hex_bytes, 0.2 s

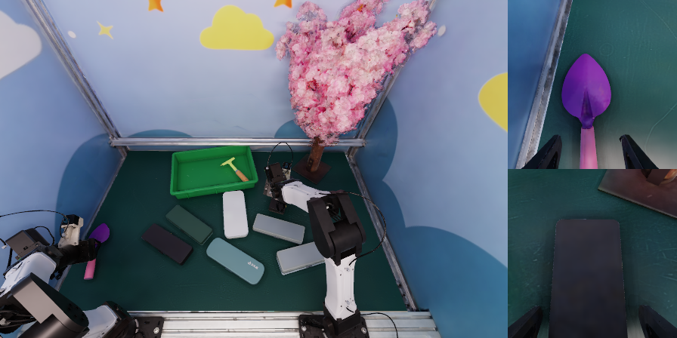R 134 775 542, 21 79 58, 95 -3 -32, 91. L -551 739 281, -12 81 57, 98 1 19, 59. Camera 808, 1 76 65, 100 -1 0

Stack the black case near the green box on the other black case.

7AA80384F7F67F57E31548008008008008008005D9
